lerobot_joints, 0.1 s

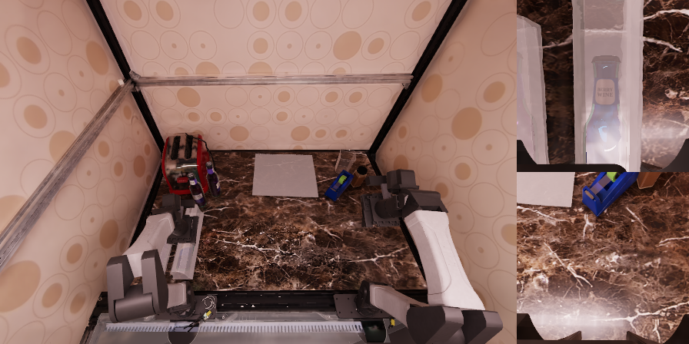R joints -6 65 71 -72 -3 -7, 204 -322 199, 41 1 -91, 3 -100 0, 50. L joints 10 77 43 -42 4 10, 210 338 37, 25 -3 -97, 0 -100 3, 56. Camera -125 62 876, 64 -1 -77, -1 -100 0
{"right_j1.pos": -6.1, "right_j2.pos": 65.2, "right_j3.pos": 71.3, "right_j4.pos": -72.3, "right_j5.pos": -3.0, "right_j6.pos": -7.0, "right_grip.pos": 68, "left_j1.pos": 10.4, "left_j2.pos": 77.0, "left_j3.pos": 43.1, "left_j4.pos": -42.4, "left_j5.pos": 4.1, "left_j6.pos": 10.1, "left_grip.pos": 76}

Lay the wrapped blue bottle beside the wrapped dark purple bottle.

{"right_j1.pos": -6.1, "right_j2.pos": 65.2, "right_j3.pos": 71.3, "right_j4.pos": -72.3, "right_j5.pos": -3.0, "right_j6.pos": -7.0, "right_grip.pos": 67, "left_j1.pos": 10.4, "left_j2.pos": 77.3, "left_j3.pos": 43.2, "left_j4.pos": -42.4, "left_j5.pos": 3.7, "left_j6.pos": 9.7, "left_grip.pos": 75}
